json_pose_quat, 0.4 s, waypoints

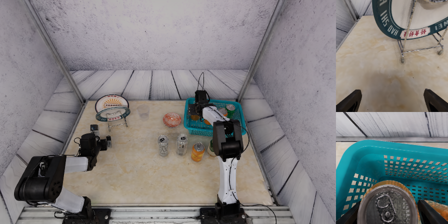R 579 -247 92, 67 -1 -74, -1 -100 1, 74. L 384 329 70, 86 12 -50, 11 -99 -6, 88. Camera -140 -64 884, 66 0 -75, 0 -100 -1
{"right": {"position": [0.579, -0.247, 0.092], "rotation": [0.005, 0.932, -0.005, 0.362], "gripper": 0.074}, "left": {"position": [0.384, 0.329, 0.070], "rotation": [0.054, -0.864, -0.031, -0.499], "gripper": 0.088}}

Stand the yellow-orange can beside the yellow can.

{"right": {"position": [0.585, -0.245, 0.098], "rotation": [0.002, 0.927, 0.003, 0.374]}}
